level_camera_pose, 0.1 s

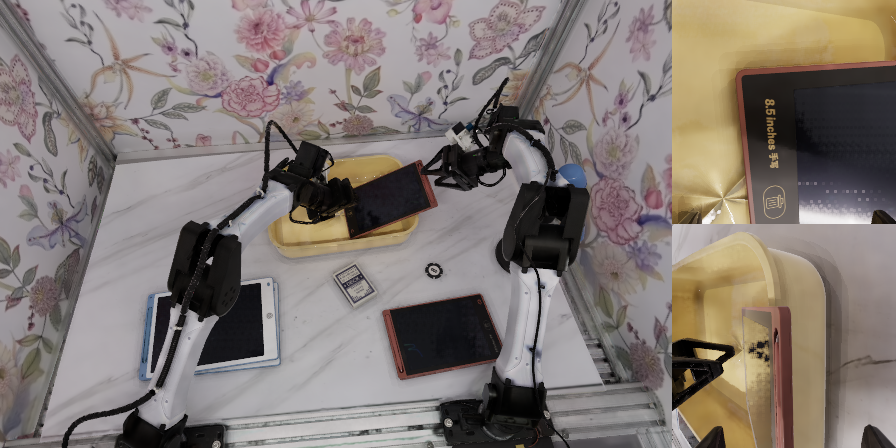R 213 739 619, -74 64 21, 66 75 6, 60. L 1 801 578, 55 78 31, 80 -60 8, 76. Camera 847, -2 84 55, 100 2 0
R553685405426564521566575506060 L500700394555578531580440508076

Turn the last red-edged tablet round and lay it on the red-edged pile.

R554685404425563520566575506060 L497703394551581530582444511076
